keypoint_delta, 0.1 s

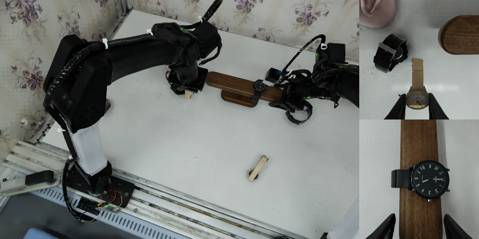R 299 640 457, -46 80 39, 33 -26 91, 65. L 27 612 466, 9 96 24, 95 -1 -32, 31. Camera 714, -1 87 50, 100 1 0

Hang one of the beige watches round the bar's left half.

R500500499502497510494503490 L500501500495500501505500498
